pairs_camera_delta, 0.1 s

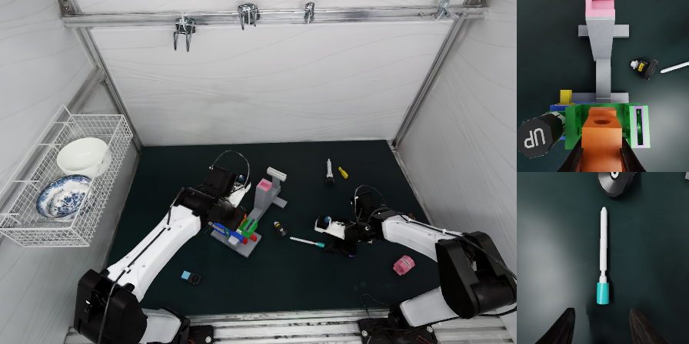R 234 235 895, -53 43 73, 25 -74 62, 51. L -68 129 806, 27 24 93, 83 43 -35, 30. Camera 875, -1 -64 -77

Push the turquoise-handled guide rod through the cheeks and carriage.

R: position x=-7 y=+4 z=+9 rotation rx=-0.3 ry=+0.6 rz=-0.1 grip=-1 | L: position x=+0 y=+0 z=+0 grip=-13
